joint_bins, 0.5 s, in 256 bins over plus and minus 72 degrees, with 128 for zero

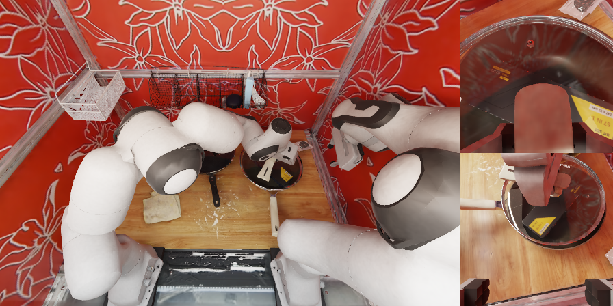R joints -8 -23 -21 -151 9 125 -68, 348 -457 278, 5 28 -96, 98 -18 0, 78. L joints -57 34 4 -103 12 150 8, 427 -250 154, 25 -10 -96, -45 -89 -3, 40. Camera -121 -51 876, 62 0 -78, 1 -100 0

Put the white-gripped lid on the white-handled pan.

128 128 128 128 128 128 128 255 128 128 128 128 128 127 128 0
